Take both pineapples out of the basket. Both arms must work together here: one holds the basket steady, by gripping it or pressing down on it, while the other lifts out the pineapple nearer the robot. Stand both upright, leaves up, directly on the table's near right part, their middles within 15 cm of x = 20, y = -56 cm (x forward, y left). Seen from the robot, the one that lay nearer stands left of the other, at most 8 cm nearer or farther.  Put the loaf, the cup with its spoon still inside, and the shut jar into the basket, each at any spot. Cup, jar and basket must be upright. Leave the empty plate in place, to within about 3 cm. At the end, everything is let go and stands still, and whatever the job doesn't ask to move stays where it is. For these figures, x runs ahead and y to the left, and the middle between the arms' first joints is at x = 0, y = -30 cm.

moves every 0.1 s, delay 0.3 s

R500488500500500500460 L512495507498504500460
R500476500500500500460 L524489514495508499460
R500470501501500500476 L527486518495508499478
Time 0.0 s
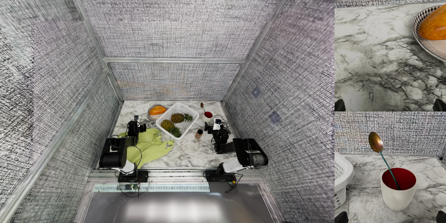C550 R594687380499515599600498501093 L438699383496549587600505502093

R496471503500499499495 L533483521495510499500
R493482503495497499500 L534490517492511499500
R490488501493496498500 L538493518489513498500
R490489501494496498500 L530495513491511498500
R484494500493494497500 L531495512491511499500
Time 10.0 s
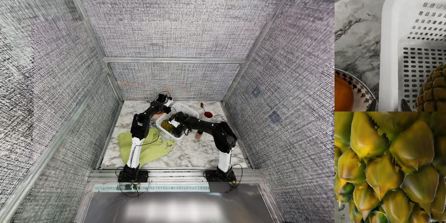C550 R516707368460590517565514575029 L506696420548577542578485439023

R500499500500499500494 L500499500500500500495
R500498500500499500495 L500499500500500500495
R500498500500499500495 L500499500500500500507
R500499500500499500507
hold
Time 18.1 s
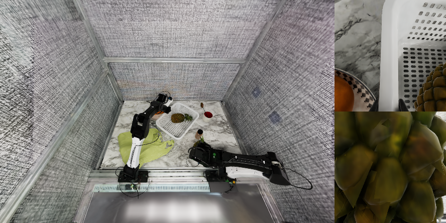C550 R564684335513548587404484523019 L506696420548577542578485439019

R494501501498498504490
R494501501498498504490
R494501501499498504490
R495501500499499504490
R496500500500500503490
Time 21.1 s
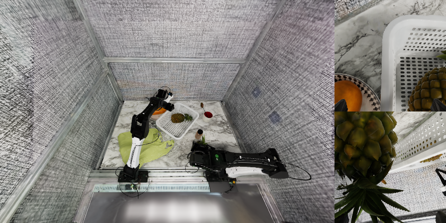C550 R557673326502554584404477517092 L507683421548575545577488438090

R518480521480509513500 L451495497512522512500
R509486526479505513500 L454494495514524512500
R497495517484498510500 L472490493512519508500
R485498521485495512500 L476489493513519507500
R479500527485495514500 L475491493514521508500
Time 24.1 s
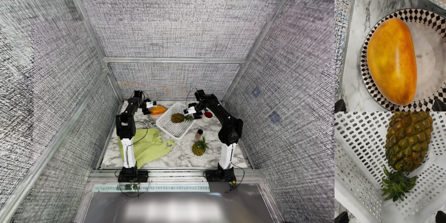C550 R550678393468593519472471592092 L463688419550576542514541410092

R486506505492504510500
R487507506492503510500
R488509505492503509500
R489510504492503509500
R488509503492503508500
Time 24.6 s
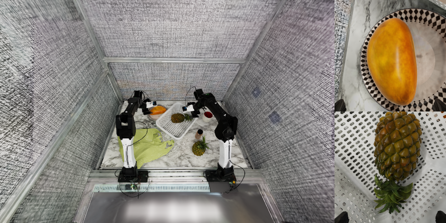C550 R547680398461591516479475594092 L463688419550576542514541410092

R488508504492503509500
R488507503493502508500
R490506500493502507500
R491505498494501506500
R492504497494501506500
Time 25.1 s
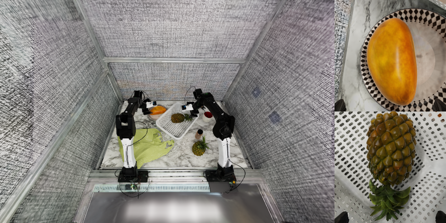C550 R546683401458590514483477596092 L463688419550576542514541410092

R492504497495501506500
R492504498495501506500
R492504498495501506500
R493504499496501505500
R495503499497500503500
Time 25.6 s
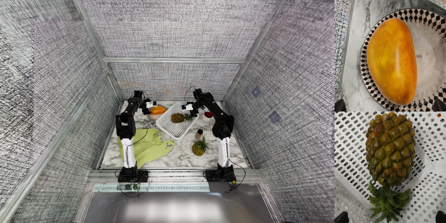C550 R545683401458590513483478596092 L463688419550576542514541410092

R497500499
R499498500
hold
hold
hold
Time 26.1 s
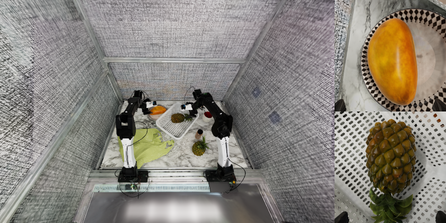C550 R543684401453588510485481597092 L463688419550576542514541410092

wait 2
R496512502501501499500 L500504501496497497500
R491525504501501498500 L500507501493495493500
R487538505500502496500 L500511502489492490500
R485541509502502495500 L500515500486491488500
R485534509503501496500 L502513498488493489500
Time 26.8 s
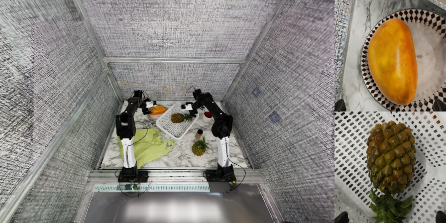C550 R543685401453588509486482597092 L463687419550576542514540410092

R486534509503501496500 L507521501490495491500
R490531509503501497500 L511527505493497493500
R493523508503501497500 L510525506495498494500
R493524506503501497500 L513525508497499495500
R492523505502500497500 L515519509500499496500
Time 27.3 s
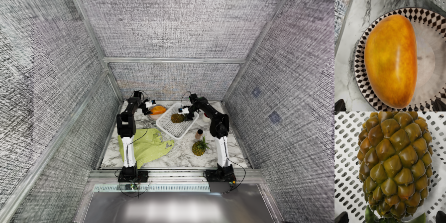C550 R539698402455589509487484598092 L462693421553576538525528407092

R492524504502500497500 L517517509501500497500
R493520503502500497500 L516514507501500497500
R495514502502500497500 L517516504
R496509501502500497500 L515516503
R497508500 L514517502498501498500
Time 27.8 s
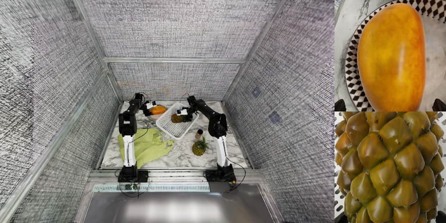C550 R537705404456589510488483598092 L463700424554576538529526408092

R497508499 L514518501498501498500
R497508499 L513517501
R497508498 L514513503
R498507498 L513511503
R499505499 L512510502
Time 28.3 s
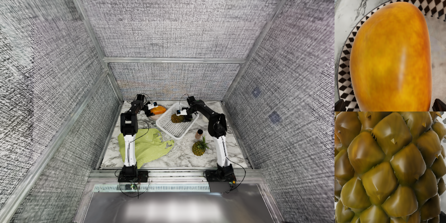C550 R537706405456589511488482598092 L466705425554575537528525407092

R501502501 L510507501
L509505501
L509504501
L508504501
L508504501
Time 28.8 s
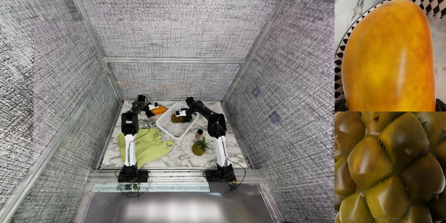C550 R536708405458590512487481597092 L467707426555575537528525407092

L508504500
L505502500
L503500500
hold
R501500500499500501460 L500500499499500499460
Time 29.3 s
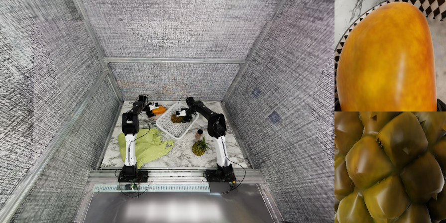C550 R536708405458590512487481597092 L469708426555575537528525407092

R500500499499500501460 L500500499499500500460
R499500499500500501460 L500500499499500500460
R499500499500499500460 L500500499499500500460
R499500499500500500460 L500500499499500500460
R500500499499500500460 L500500499499500500460
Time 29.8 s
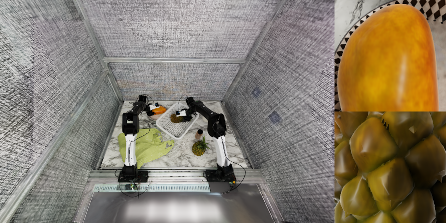C550 R536708405458590512487481597072 L469708426555575537528525407067

R500499499499500500460
R500499499500500500472
R499498500500500501478
R500499500500500501478
R500498501500500500478
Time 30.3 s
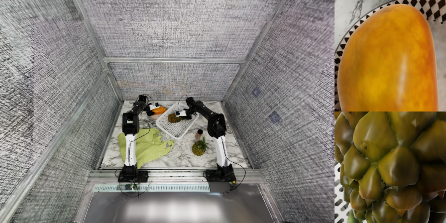C550 R536708404458590511487482597022 L469708426555575537528524407067

hold
R499498500
hold
hold
hold
hold
R499498501
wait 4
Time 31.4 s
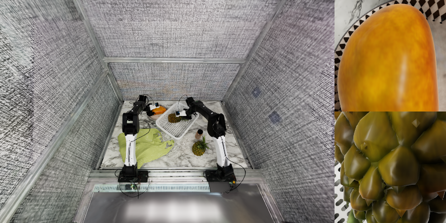C550 R536708404458590511487482598022 L469708426555575536528524407067

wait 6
R500484501
R500469501
R500471501
R501468495497504503490
R503469487493508505490
R502467486492509506490
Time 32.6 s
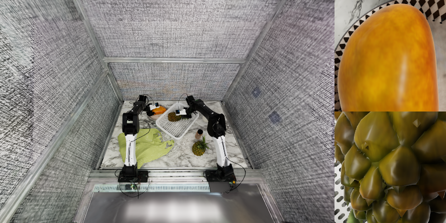C550 R536703406458590512487480597022 L469708426555575536528524407067

R500457485492513509490
R500447485491517513490
R502444483490520515490
R503441483490522516490
R504445482489522517490
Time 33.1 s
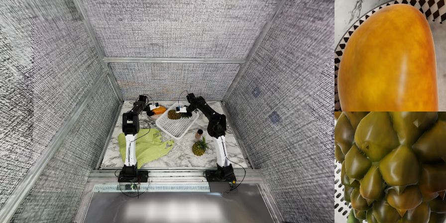C550 R536696403456590509497489599022 L469708426555575536528524407067

R504453480486521517490
R505462479484521517490
R505467479483520516490
R507469479483520516490
R507467480484519517490
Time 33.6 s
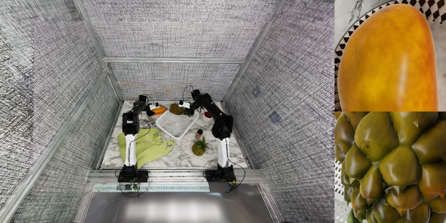C550 R538681399446584510524504597022 L469708426555575536528524407067

R508468480485519517490 L499486500
R508469481485518517490 L500472500
R507471483487516516490 L502458499501498499490
R506473487490514516490 L504451497502496498490
R505476488491512514490 L506449493501495498490
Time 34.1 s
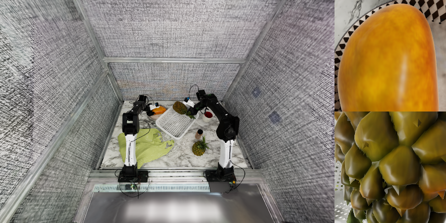C550 R541677394438578507545528585022 L469708426555575536528523407067

R505476488493511514490 L513440490503493498490
R505476489493511513490 L519433489506491498490
R506476488493511513490 L522433487507489498490
R507476489494511513490 L525443484506487499490
R507478488494511513490 L525454484506486499490
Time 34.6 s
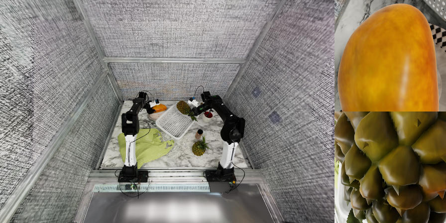C550 R546674389430571505556551565022 L472696424556575536534520408067

R507479488494511513490 L524461484505486500490
R507479488494511513490 L525466483506486500490
R507479488495511513490 L526466484507486501490
R508479488495511513490 L527468482507485501490
R509479488495511513490 L527472484508485501490
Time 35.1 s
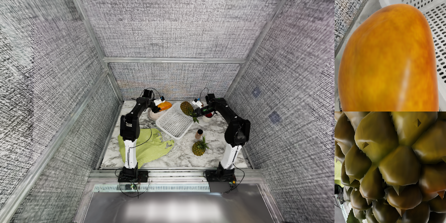C550 R550672385424565507560566546022 L485681415553574542543519412067

R509479489495511513490 L526479483507485501490
R509481488495510513490 L525484484507484501490
R508481488495510513490 L522492486507483501490
R508482487495510513490 L521498487508483501490
R509482487495511512490 L519502489508482501490
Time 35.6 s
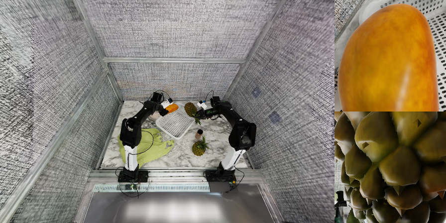C550 R555670380419558511558577525022 L500678404547575546552519417067

R509482487495511512490 L514506495508482501490
R510482487495511512490 L511509499509482500490
R509483487495511512490 L507513503509482500490
R510485486495511512490 L503521506508483500490
R511485486494511512490 L501527509508484500490
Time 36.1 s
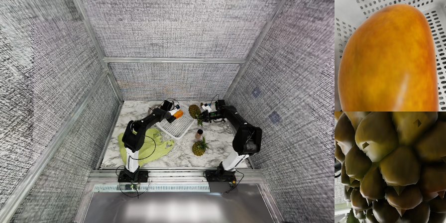C550 R559669376416551517552585504022 L512688394536579550561520424067

R510485488496510511490 L499529511507487500490
R512486486494512512490 L496526511507489501490
R513487483492513513490 L497519512507492500490
R515488481490515514490 L498512512508494499490
R516488482490516514490 L498512511508496499490
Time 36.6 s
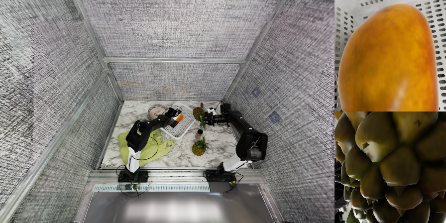C550 R565668371414545524542589483022 L514701392528579554571521432067

R516489481490516515490 L498506509507496499490
R516490482489516515490 L497503507506497500490
R516491482489516515490 L495502505505497501516
R515492482489515514490 L494502504504497502516
R514493481489515514490 L494502504504497502514
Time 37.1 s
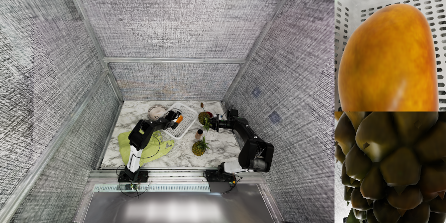C550 R572668365415539536522588457022 L515707393528577557573522435067

R514494481488515514490 L494501504504497502500
R514496481488515514490 L495500503503497502500
R514497481487515515490 L497499503502498501500
R513499480486515515490 L499498502
R512500479485515515490 L500498501
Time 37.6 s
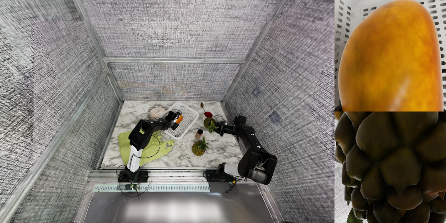C550 R580668358420535548497578438022 L514708394526576559574524437081

R511501478485515515490
R510501478485515516490
R509502479485515516490
R508503479484515516490
R507504480484515516490
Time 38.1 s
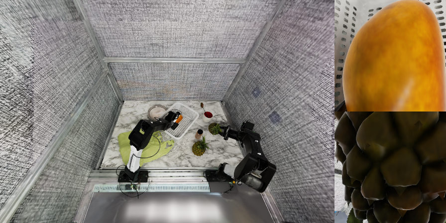C550 R588668353427534559470562428022 L513708395525575561575525439081

R507505480484515516490
R507507480484515516490
R507508480483515515490
R506511480482515515490
R505514480481516515490
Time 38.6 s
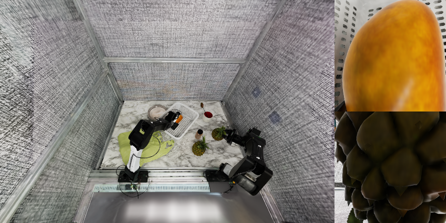C550 R594669347435535568445540427022 L513708395525575561575525439081

R504520481481515514490
R503524482482514513490
R500520486487510510490
R498520490491506506490
R496519492494503503490
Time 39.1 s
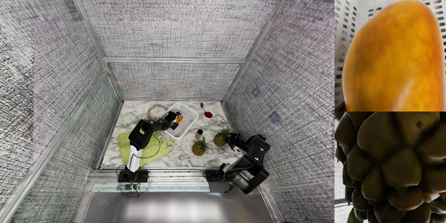C550 R600672342444539573425515435022 L513708395525575561575525439081

R496520494496502502490
R497518495497502501490
R498516496
R499515496
R498515496
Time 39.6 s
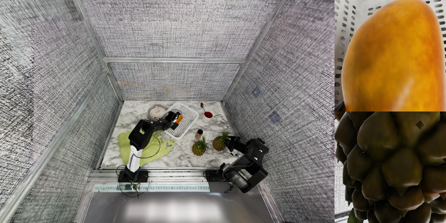C550 R600678340446542573421503439022 L513708394524576561575525439081

R498515496
R498515496
R498512497
R498510497
R497508496
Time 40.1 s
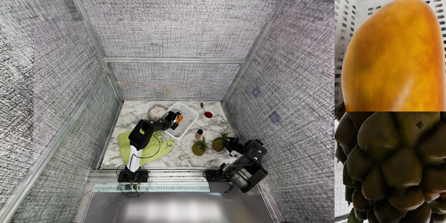C550 R600682340446542573420503440022 L513708394524576561575525439081

R497507496
R496507496
R496507496
R497506496
R498503497
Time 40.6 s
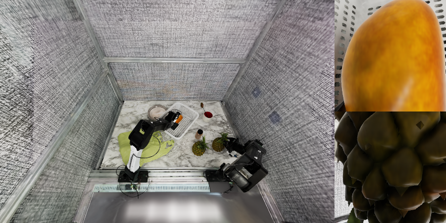C550 R601683340447542573420503440022 L513708394524576561575525439081

R499500499
hold
hold
hold
hold
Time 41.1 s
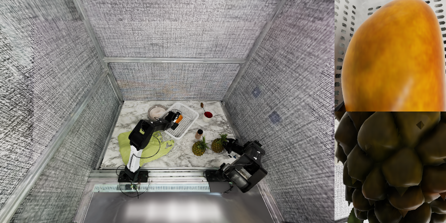C550 R600684339447543573420502440022 L513708394524576561575525439081

R500500500500500500540 L498485496
R500500500500500500540 L496471491
R500500500500500500540 L497471491
R500500500500500500533 L494462489501500499511
R500500500500500500528 L491462487500499500511
R500500500500500500512 L487461483499499500506
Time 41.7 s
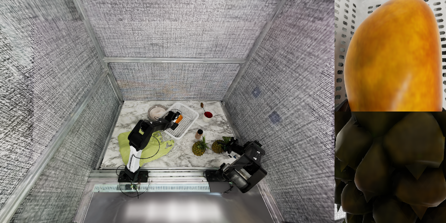C550 R600684339447543573420502440062 L513705393524576560575525438081

L490470488
R506488492 L476470483497496499500
R511477484 L462471478495494498500
R512474483500498498500 L453474473494493497500
R506479484500494495500 L450479474494492497500
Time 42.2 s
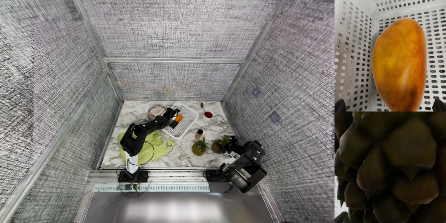C550 R600684339447543573420502440092 L510692389525575561575525439092

R498486484499492494500 L453489475493493498500
R497491487499493496500 L467501480492495500500
R499495490499493493500 L467503479492496499500
R500499493499492491500 L465500478492495499500
R502500494499492488500 L458496475493494498500
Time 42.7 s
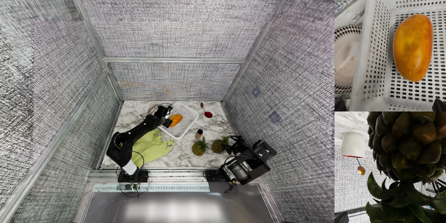C550 R606677335450544575419507441092 L497678382524574563581520444092

R502500496499493490500 L467495480494495498500
R503501497500492487500 L468496479494496498500
R504503498500490484500 L467499477493496498500
R506503499501490483500 L467501477492496498500
R507503501502487480500 L478502483494497499500
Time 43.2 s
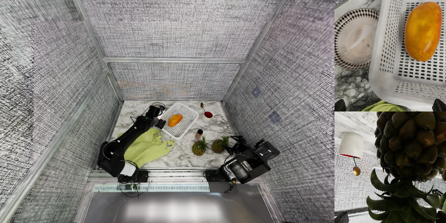C550 R606677333450548572424515437092 L484673375522576561585516449092

R508504502503485477500 L490507489495500500500
R509502503505483475500 L496511493495501501500
R511501504506481474500 L497510495496501501500
R512498505507480475500 L497509496497500501500
R511497506507478476500 L497509497
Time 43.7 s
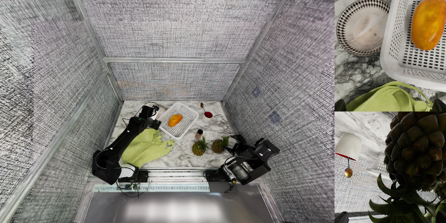C550 R608679333451557566437530428092 L475669369522578559588511453092

R511496506507477478500 L497508498
R509495507507476479500 L497506499
R508494507508476480500 L498503500
R505493507508475482500 L499502500
R503493507508474484500
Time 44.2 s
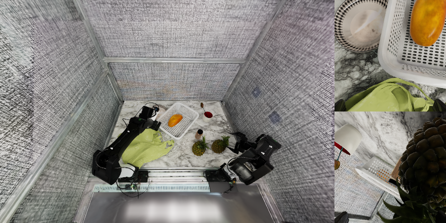C550 R611678335452564561466550421092 L475671368521579557588510453092

R502493508508474484500
R500493508508473485500
R499493509508473485500
R497495510508473486500
R496496511508473487500
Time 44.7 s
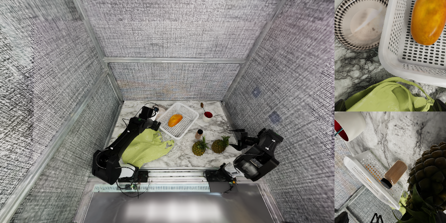C550 R613675339449567554500563422092 L475672368521580556588510453092

R494498512508473487500
R494498513508473488500
R493500514508473488500
R493501515509473488500
R492502515509473488500
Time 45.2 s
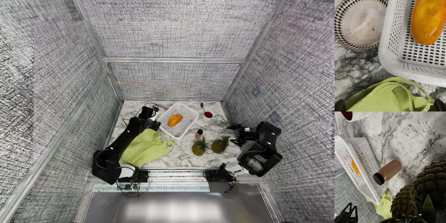C550 R612673344445570546530568433092 L475672368521580556588510453092

R491503515509473488500
R491503516510473488500
R491504516510473488500
R491505516510473488500
R491506516510473488500
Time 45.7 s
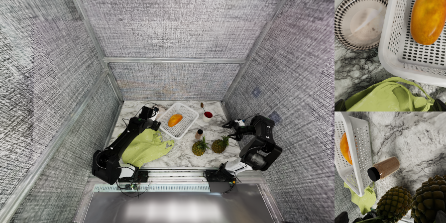C550 R607673351440573534559568457092 L475672368521580556588510453092

R491506516510473489481
R491507515511473489481
R491507514511472489490
R491507512510472489500
R491506511510472489500
